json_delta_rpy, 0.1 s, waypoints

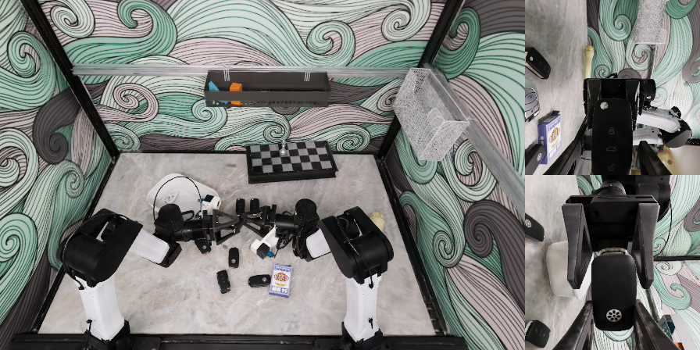R 323 -12 152, 13 99 -1, 2 0 100, 33. L 303 17 151, 13 -99 -1, 2 -1 100, 51. Camera -127 -63 887, 65 0 -76, 1 -100 0

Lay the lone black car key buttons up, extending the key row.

{"right": {"position": {"x": 0.4, "y": -0.4, "z": -0.1}, "rotation": {"roll": -0.3, "pitch": 0.2, "yaw": -0.1}, "grip": 0.00}, "left": {"position": {"x": 1.9, "y": -0.3, "z": 1.2}, "rotation": {"roll": -0.4, "pitch": 0.1, "yaw": 0.1}, "grip": 0.10}}
